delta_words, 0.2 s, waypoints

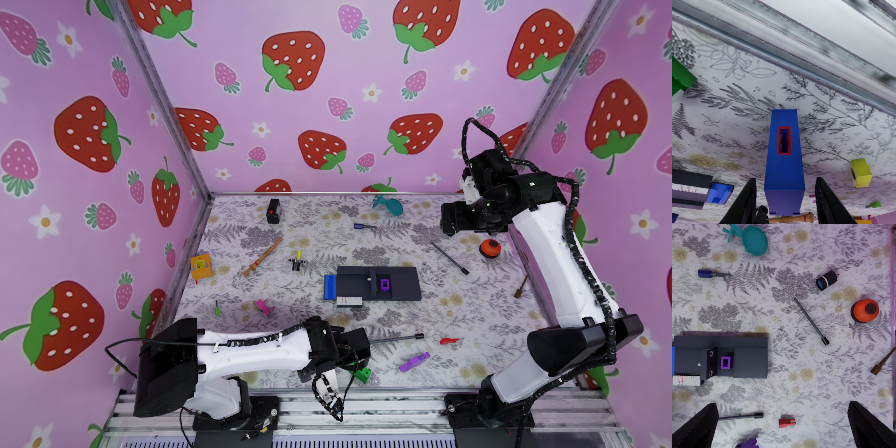R 307 575 475, -1 89 45, 100 1 1, 92. L -52 807 226, -11 97 24, -91 0 -42, 41. Camera 883, 0 77 64, 100 0 0

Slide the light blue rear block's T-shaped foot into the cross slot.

R right 0 tipaway 0 L down 14 away 5 ccw 1 open 1
